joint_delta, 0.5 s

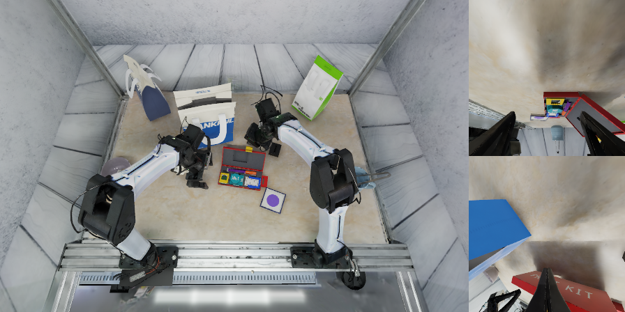R joints 24 123 97 -44 -18 51, 431 -62 72, 19 43 -88, -37 -80 -47, 0. L joints -26 103 71 -52 21 -108, 286 104 70, -5 -37 -93, 99 -15 0, 91. Camera 0 0 850, 43 0 -90, 0 -100 0

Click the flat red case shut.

R536389394505515536500 L500500500499500500501
